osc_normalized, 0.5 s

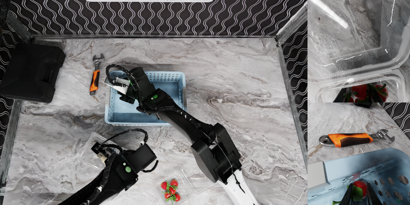R 505 154 24, 45 68 -58, 89 -36 27, 21. L 197 137 19, 17 21 -96, 78 -62 1, 28. Camera 179 29 772, 32 -2 -95, -1 -100 2

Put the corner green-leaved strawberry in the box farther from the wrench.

[-0.004, -0.005, 0.012, -0.009, -0.008, -0.003, 0.66, 0.000, 0.006, 0.013, 0.001, 0.003, 0.011, 0.42]
